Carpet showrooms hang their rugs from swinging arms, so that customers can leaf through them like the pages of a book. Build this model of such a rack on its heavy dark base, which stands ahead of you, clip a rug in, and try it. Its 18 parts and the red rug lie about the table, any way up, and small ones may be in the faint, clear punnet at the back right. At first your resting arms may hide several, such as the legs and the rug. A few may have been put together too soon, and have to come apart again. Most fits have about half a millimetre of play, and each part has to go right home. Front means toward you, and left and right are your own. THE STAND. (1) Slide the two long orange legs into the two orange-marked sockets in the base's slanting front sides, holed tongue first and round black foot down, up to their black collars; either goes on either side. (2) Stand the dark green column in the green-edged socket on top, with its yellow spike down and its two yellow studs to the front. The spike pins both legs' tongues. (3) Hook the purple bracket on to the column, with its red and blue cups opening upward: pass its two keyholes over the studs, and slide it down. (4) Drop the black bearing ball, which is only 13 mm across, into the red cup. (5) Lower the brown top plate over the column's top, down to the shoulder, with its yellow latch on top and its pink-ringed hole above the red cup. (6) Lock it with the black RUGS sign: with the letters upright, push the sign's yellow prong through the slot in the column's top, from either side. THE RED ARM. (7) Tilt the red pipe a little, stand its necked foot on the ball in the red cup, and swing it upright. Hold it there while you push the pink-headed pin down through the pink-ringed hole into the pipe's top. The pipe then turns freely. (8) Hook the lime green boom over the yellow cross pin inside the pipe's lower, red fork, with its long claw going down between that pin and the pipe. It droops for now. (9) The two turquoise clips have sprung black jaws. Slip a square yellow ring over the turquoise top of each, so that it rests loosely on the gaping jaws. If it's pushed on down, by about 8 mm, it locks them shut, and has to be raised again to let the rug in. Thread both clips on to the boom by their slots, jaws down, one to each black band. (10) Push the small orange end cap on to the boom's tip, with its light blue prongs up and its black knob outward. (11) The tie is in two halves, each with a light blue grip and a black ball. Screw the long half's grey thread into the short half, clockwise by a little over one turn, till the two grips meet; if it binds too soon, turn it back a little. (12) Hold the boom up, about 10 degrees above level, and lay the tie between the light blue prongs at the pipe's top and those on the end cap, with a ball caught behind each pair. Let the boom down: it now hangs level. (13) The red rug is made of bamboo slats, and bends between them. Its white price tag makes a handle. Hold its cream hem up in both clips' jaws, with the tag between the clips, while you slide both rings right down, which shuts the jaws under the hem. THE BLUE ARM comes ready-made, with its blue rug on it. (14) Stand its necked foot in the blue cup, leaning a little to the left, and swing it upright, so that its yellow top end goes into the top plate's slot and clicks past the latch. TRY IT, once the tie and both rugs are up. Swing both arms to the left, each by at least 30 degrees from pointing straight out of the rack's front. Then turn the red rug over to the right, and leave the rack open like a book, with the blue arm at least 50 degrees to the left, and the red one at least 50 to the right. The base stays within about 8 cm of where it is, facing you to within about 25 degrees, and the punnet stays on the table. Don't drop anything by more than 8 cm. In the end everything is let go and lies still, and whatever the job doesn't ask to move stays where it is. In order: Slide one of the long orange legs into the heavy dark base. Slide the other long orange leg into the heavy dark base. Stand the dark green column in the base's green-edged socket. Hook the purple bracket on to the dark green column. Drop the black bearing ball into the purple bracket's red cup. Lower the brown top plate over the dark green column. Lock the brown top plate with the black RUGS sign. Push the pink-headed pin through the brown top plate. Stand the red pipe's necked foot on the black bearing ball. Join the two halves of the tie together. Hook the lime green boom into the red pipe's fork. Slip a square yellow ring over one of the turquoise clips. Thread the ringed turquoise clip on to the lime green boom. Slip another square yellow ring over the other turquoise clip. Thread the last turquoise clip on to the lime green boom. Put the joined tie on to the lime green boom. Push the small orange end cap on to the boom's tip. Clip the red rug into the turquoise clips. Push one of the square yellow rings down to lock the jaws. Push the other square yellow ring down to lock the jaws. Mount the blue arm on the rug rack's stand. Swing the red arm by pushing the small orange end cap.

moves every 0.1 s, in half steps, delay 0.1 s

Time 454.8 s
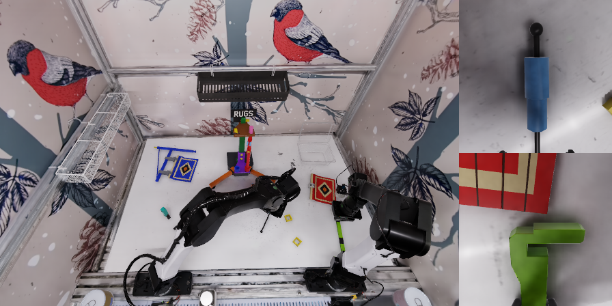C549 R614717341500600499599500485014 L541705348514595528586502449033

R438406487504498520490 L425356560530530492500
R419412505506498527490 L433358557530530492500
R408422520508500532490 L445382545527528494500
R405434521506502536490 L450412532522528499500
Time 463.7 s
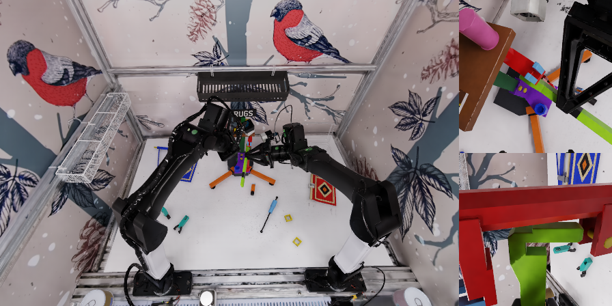C549 R513654378407533515533594497014 L504639376546573551545530416033

R500514500502500521490
R502506501502500525490
R504502502503500528490
R504502502502500529490
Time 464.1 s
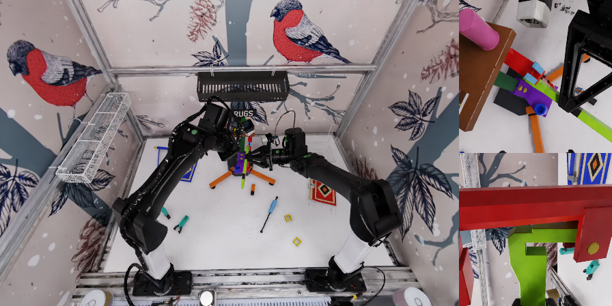C549 R513657378404524515524597499013 L504639376546573551545530416033

R504502502502502529490
R504502500502502529490
R504502500502502529490
R504500500501500531490
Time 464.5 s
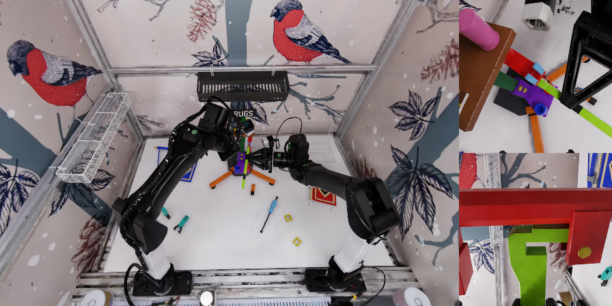C549 R514657378402510515510599501013 L504639376546573551545530416033

R504500500501500522490
R503496497502502516490
R502492495500502509490
R501498494
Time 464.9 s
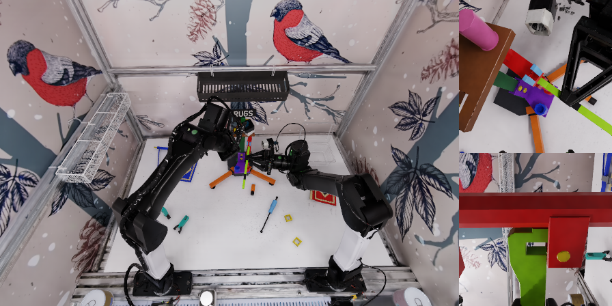C549 R514658379401501514501600501013 L504639376546573551545530416033

R502508496
R502516496496502500490
R501520498
R501524498
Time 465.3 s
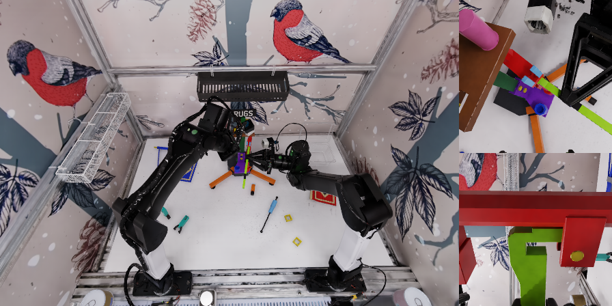C549 R514657378401499514499600502013 L504639376546573551545530416033

R501528498498502499490
R502530496
R502534496
R501536498496504498490
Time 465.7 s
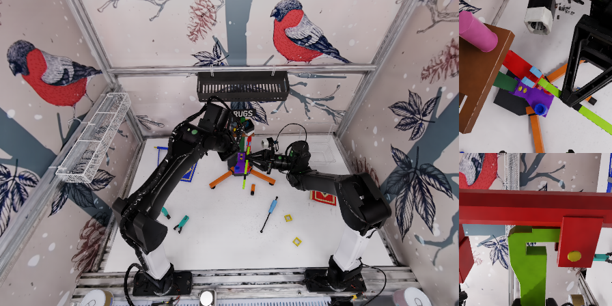C549 R514658378401499514499600503013 L504639376546573551545530416033

R501528498
R501520498
R501516498
R501516498
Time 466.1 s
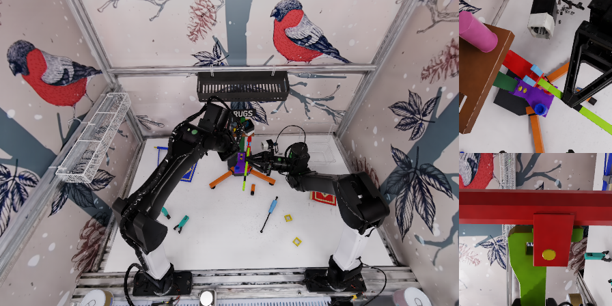C549 R514661378401499514500600502014 L504639376546573551545530416033

R501516498
R501512498
hold
hold
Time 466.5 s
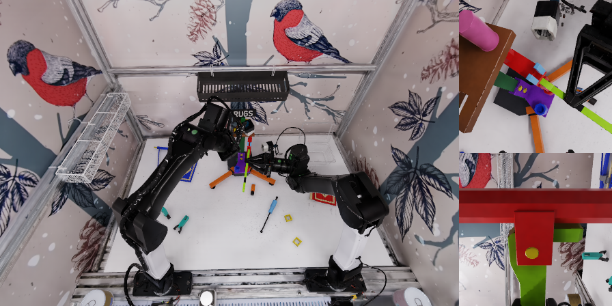C549 R514662378401500515500600502013 L504639376546573551545530416033

hold
hold
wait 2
R502504501509498495490
R504506502518494490490
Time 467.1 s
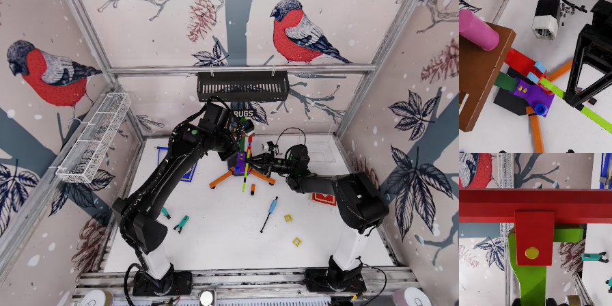C549 R514663378401499515500600502013 L504639376546573551545530416033

R502506501515494491518
R500502500510494493518
R500500500502496496515
R500494500
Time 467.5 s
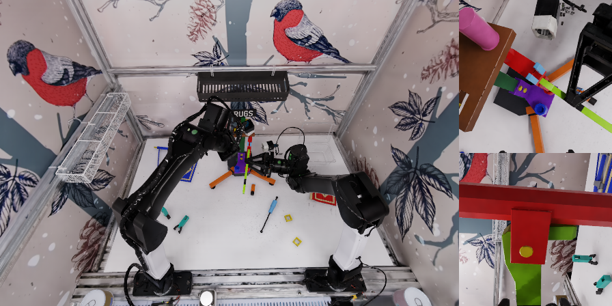C549 R514664378401502515503600509030 L504639376546573551545530416033

R500492500
R500490500
R500490500
R499490502
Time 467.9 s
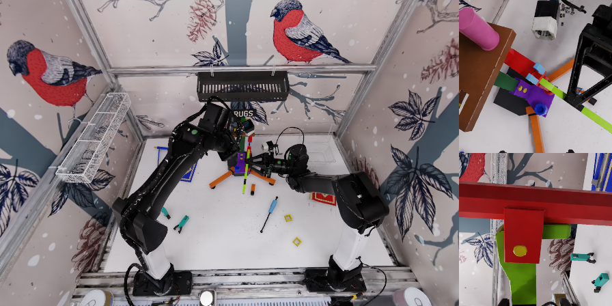C549 R514665378401503514504600509030 L504639376546573551545530416033

R519492497
R540494494
R565500483498502495500
R578506469496502489500
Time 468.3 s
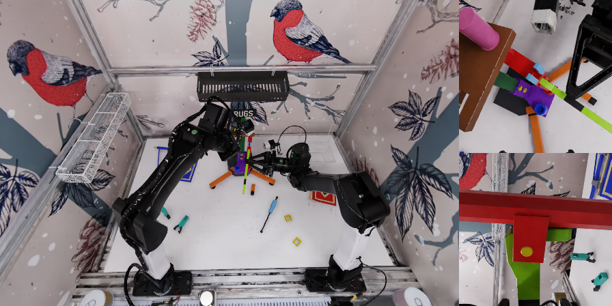C549 R518664379401503514504600509030 L504639376546573551545530416033

R556504464496500489500
R539518452489504482500
R531538441480508471500
R534554430473514464505
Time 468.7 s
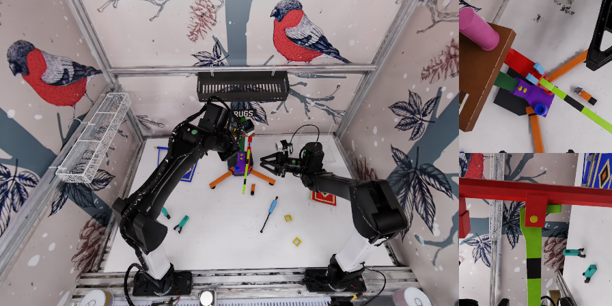C549 R528663376402509517510599508030 L504639376546573551545530416033

R537560431471518458505
R539572432466520454500
R541582433463522450500
R545584430461522450500
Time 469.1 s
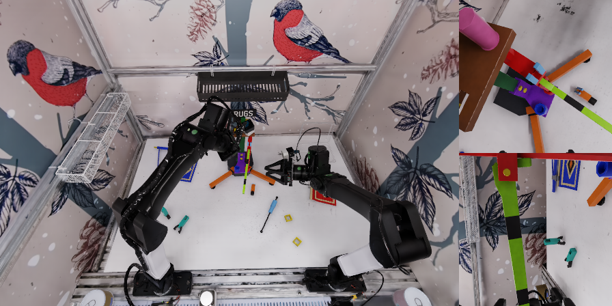C549 R533665366406527522527596497034 L504639376546573551545530416033

R548584427462522448500
R547582425464522449500
R546580422464522449500
R549578421463522450506
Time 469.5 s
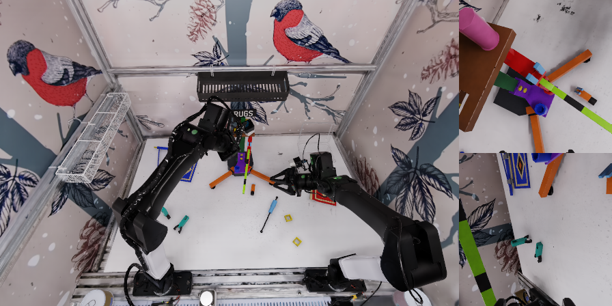C549 R539672358417550527546587481034 L504639376546573551545530416033

R551576422464522449506
R552576423464524449500
R555574422464524449500
R559572423464526449500
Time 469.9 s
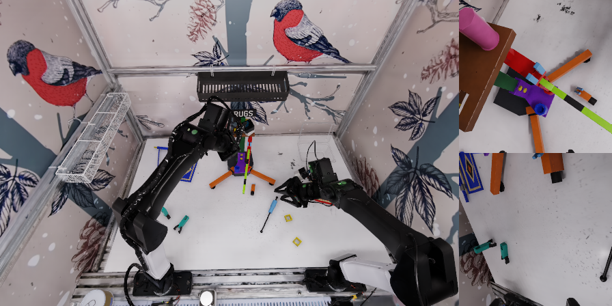C549 R545678348433569526561572467039 L504639376546573551545530416033

R560570424464528449500
R561568422464528449505
R564566421464530449505
R567564420465530447500
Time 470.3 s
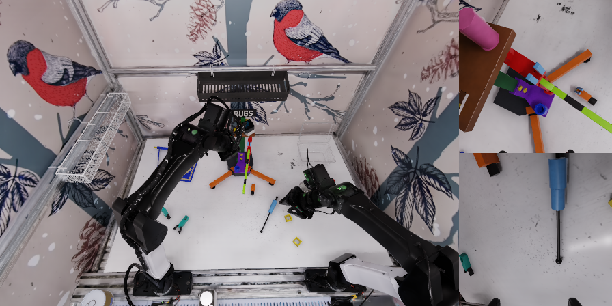C549 R550684338451585520571552453043 L504639376546573551545530416033

R568564421465530447500
R567560425468530448500
R564554430471528452500
R560546439475524458500
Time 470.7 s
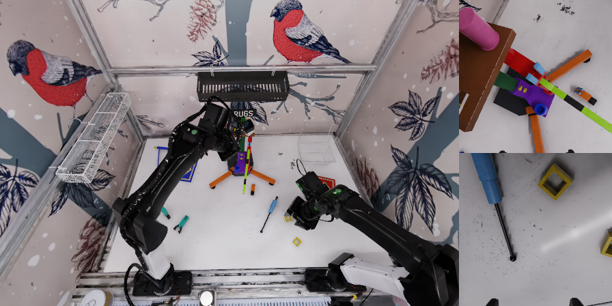C549 R556690329471595512575530440044 L504639376546573551545530416033

R550536457482520468500
R546534461483518470505
R541532462484514471505
R538532460484512473500
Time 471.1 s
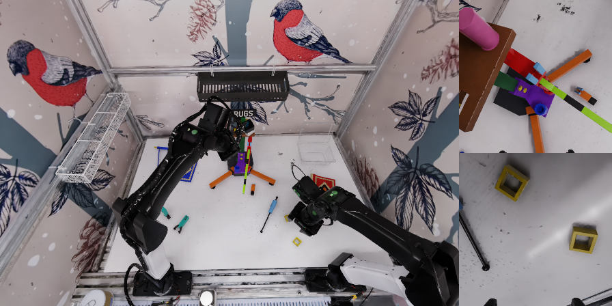C549 R559693324482598507573518434047 L504639376546573551545530416033

R537530462486512474500
R538528464487512475500
R538526464487512475500
R538526464487510475500
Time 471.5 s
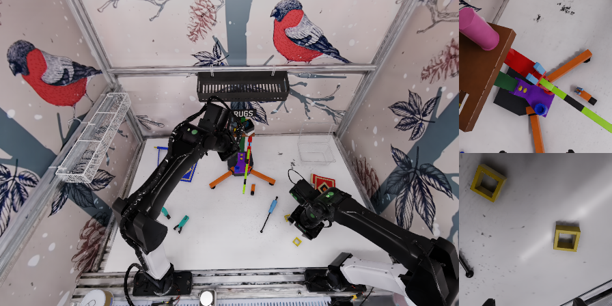C549 R561695322488599504572511431048 L504639376546573551545530416033

R536524468488510477500
R535522472489508480500
R530518476490506482500
R530516478492506483500
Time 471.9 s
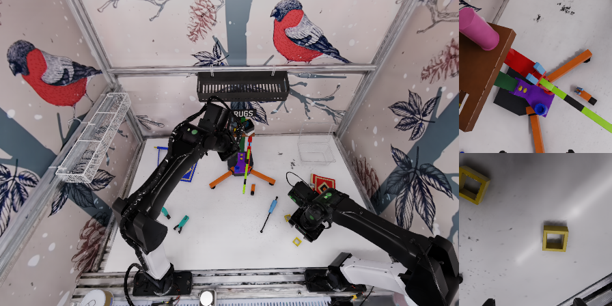C549 R562696320492600502570507429048 L504639376546573551545530416033

R527516479492504483500
R527516479494504484500
R523512482493504486500
R517508488495502491500
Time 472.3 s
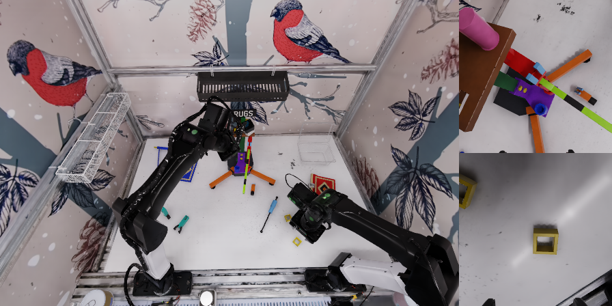C549 R564697318496600500570503428048 L504639376546573551545530416033

R509502495
R503502497
hold
hold
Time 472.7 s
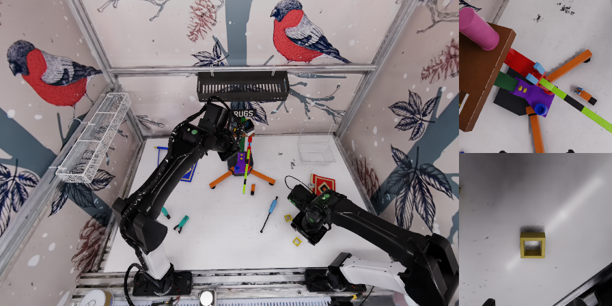C549 R566698317499600498569499428048 L504639376546573551545530416033

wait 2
R497526501
R497552503
R496570505504502502500
R487566514506502505500
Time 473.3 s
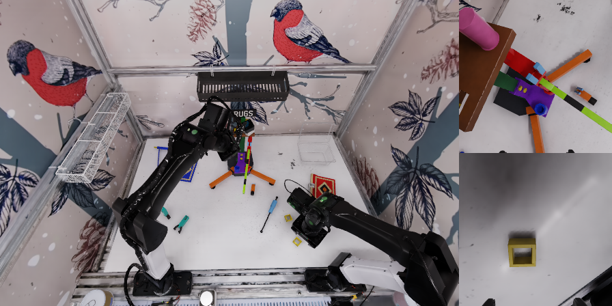C549 R567703315502600495569495428048 L504639376546573551545530416033

R481546522510502507500
R479536528511500509500
R480532524509500509500
R485530519508500506500
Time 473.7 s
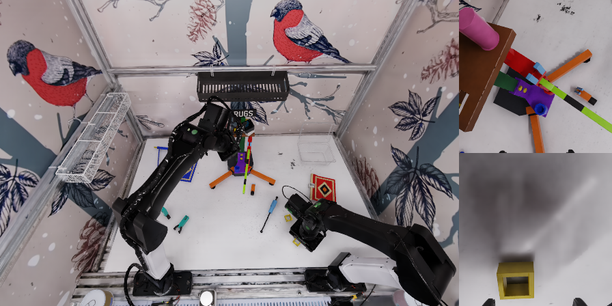C549 R567711315502600496569496427048 L504639376546573551545530416033

R487522518508500506500
R487518518508500506500
R488516517506500505500
R490516513505500504500
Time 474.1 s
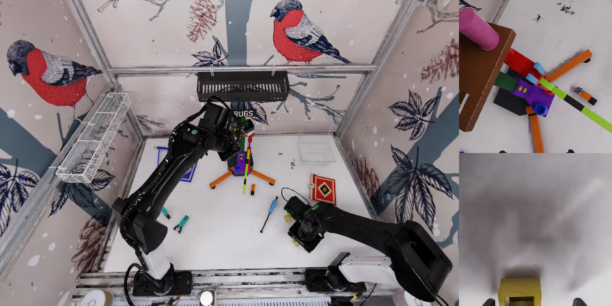C549 R567715316501600497569497427048 L504639376546573551545530416033

R492514514505500504500
R492514512505500504500
R492510512505500504500
R491506511
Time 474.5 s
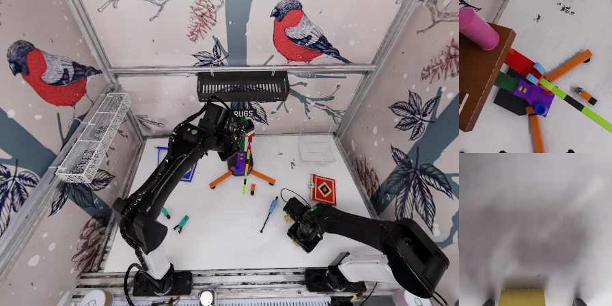C549 R566717316501600497569498427048 L504639376546573551545530416033

R491504511
R493504510
R492502512505500504460
R492500512505500504460
R495500506504500502473
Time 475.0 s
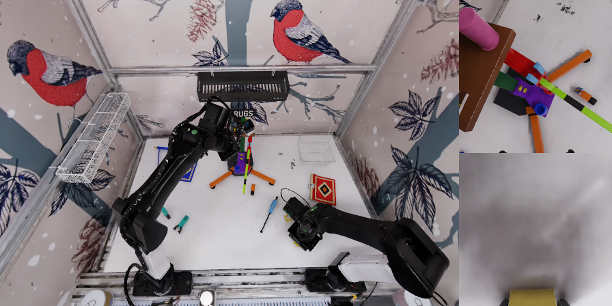C549 R566717316500600498569499427027 L504639376546573551545530416033

R495500506502500501476
R495500506502500501476
R497500507504500502476
R495498506
R495500506
R495500506
R495500506
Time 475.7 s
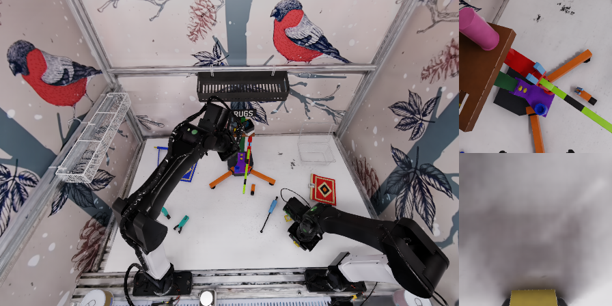C549 R566717317500600498569499427025 L504639376546573551545530416033

R498500505
R498500505
R498500504
hold
R499486502 L480520487496494500500
R499474502 L460538471490488502500
R499464502 L445554458486484502500
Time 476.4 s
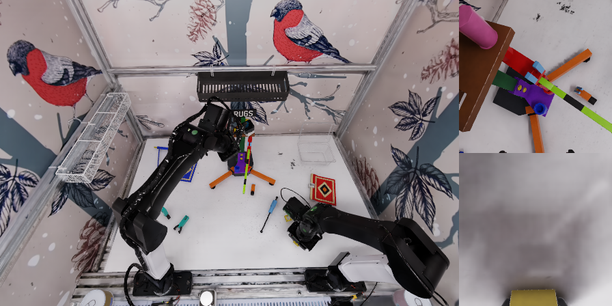C549 R566717317499600500569500427025 L503642375545574550545529416033

R501464498 L451528467492484499500
R502462495 L450518471495482498500
R506460492493500497490 L450524471495482498500
R506454492493500497490 L440542462491480500500
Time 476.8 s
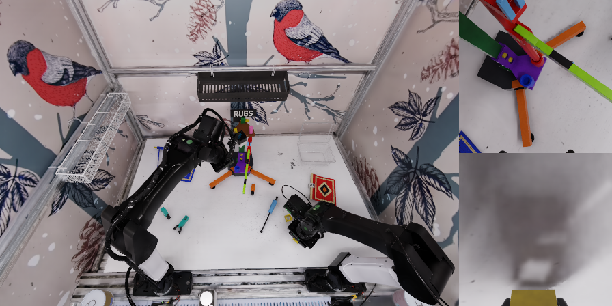C549 R565713319498600502569503427025 L496649369540579547549524416033

R506462492495500498490 L452534470492482499500
R508476488495500498490 L452532470492482499500
R508486486493500497490 L450534469492480499500
R508488488493500497490 L439546460489478500500
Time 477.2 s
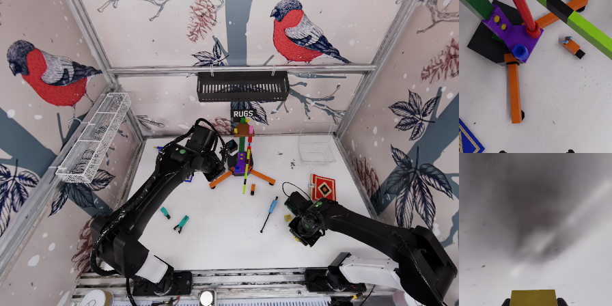C549 R565709319498600502568503427025 L489656364536582545555520419033

R506488492495500498490 L450534469492482499500
R503488493 L452534470492482499500
R502490495 L451540467491482500500
R502494496 L441554456488480501500
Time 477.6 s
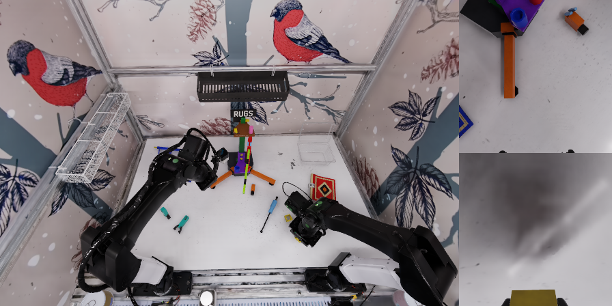C549 R565708318499600500568501427025 L481663358531585543561516423033

R502498496 L452540465490484502500
L453538468491482500500
L450542464491482500500
L438558452486480502500
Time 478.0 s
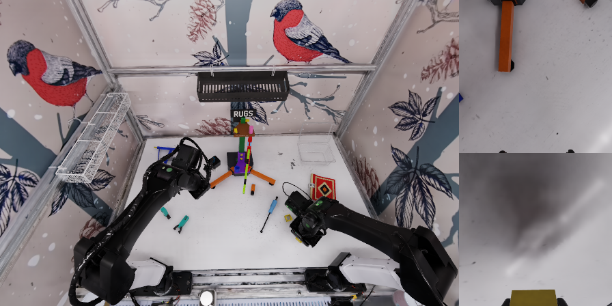C549 R566708317500600499568499427025 L473670353527587540567513427033

L452542461488484501500
L455540464488484501500
L453546459487484501500
L442560448484480502500
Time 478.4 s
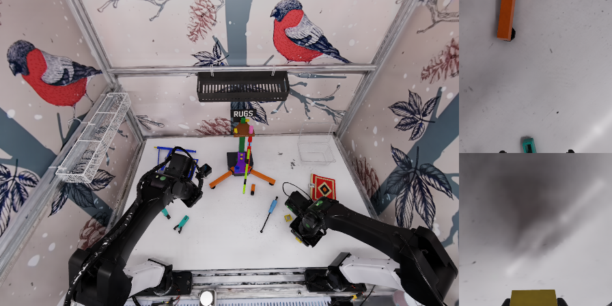C549 R566708317500600499568499427025 L465677348522590537572510432033

L456546456487484501500
L458546457487486501505
L454548455487486501505
L447558448482484501500
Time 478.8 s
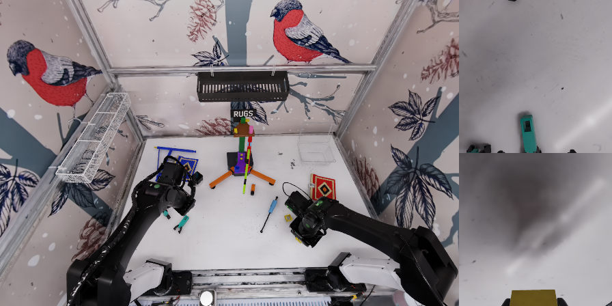C549 R566708317500600499568499427025 L457684342518593534578508438036

L461546454487490501500
L470540460487492501500
L473536462489494500500
L473536462489494500500
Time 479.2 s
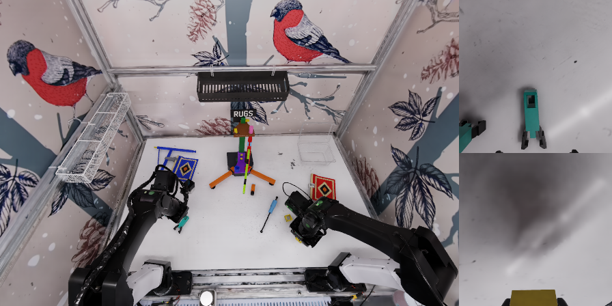C549 R566708317500600499568499427025 L450691337514595529583505444037

L478532466489496500500
L484526471492498499500
L487522475492498499500
L490522474493498497500
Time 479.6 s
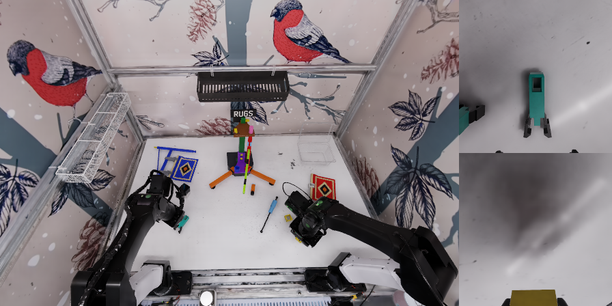C549 R566708317500600499568500427025 L446695334512596526585504447037

L491520476495498498500
L492520474495500498500
L493520477495500498500
L496516480
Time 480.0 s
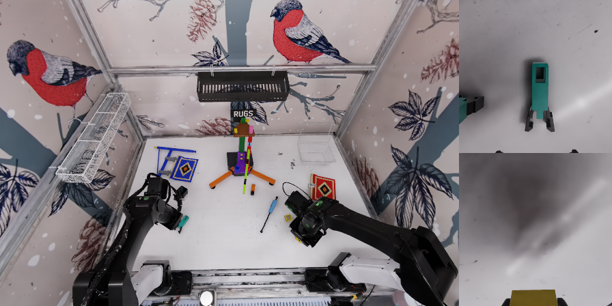C549 R566708317499600499568500427025 L444697333511596525586503449037

L499512482
L503510484
L503508484
L503510484
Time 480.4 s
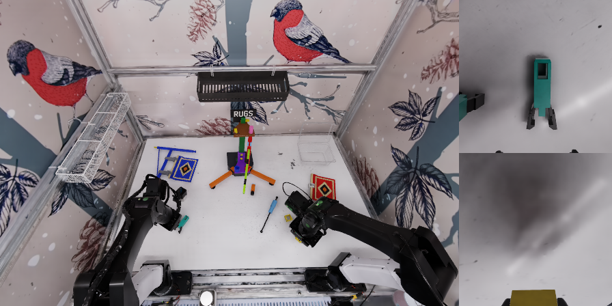C549 R566708317499600499568500427025 L443697332511596525586503449037

L503510484
L504508486
L501504492
L501502494
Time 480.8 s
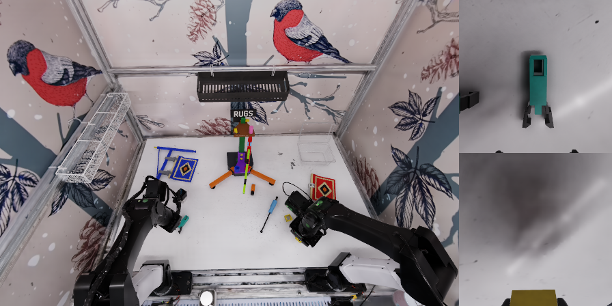C549 R566708317499600499569500427025 L443698331512596524586502448037

L500502496
L501502494
L500500496
hold
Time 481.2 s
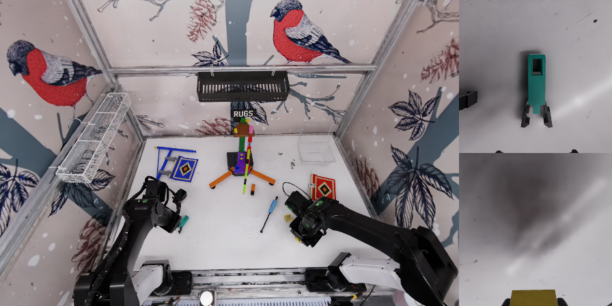C549 R566708317499600499569500427025 L443698331513596524586501448037

hold
hold
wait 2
L505524509
L509550515
